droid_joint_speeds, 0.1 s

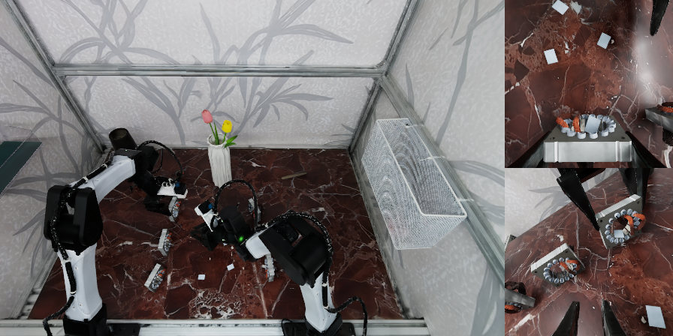R joints 43 114 46 41 -27 11, 295 74 64, 26 89 -38, 83 -41 -38, 24. L joints -8 123 101 -68 25 91, 394 173 71, -10 -42 -90, -99 16 4, 67. Camera -102 -110 867, 64 -1 -76, 0 -100 1

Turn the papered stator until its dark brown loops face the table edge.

[0.10, -0.33, -0.19, -0.53, -0.08, -0.70, 0.74, -0.03, -0.31, -0.51, 0.54, -0.07, -0.79, 0.72]
